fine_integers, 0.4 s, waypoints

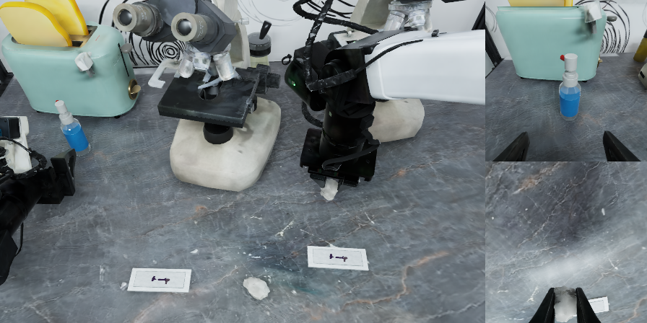R 315 -146 69, 12 -5 -99, -32 -95 1, 23. L 393 327 76, 97 -7 -23, -7 -100 1, 72. Camera -59 3 553, 66 -1 -75, -4 -100 -2
31537,-14637,6872,30660,-5093,2029,2273,39288,32732,7564,24221,-823,19205,7162

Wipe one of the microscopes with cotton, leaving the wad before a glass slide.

31473,-14933,6904,30640,-5084,2189,1526,39263,32730,7550,24233,-819,19182,7158
